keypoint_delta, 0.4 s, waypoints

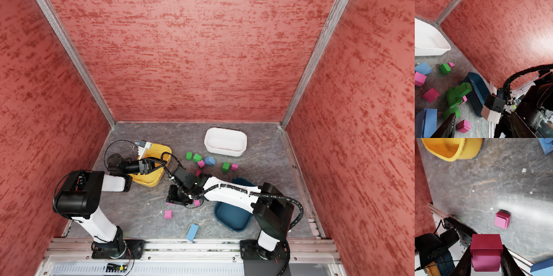R -150 779 282, -58 81 1, 81 58 6, 31. L -196 703 422, 99 -2 13, 7 -78 -63, 61. Camera 906, 0 78 63, 100 0 0

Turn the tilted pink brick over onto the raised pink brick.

R436521484613565506569514501 L474500532498486534498522487
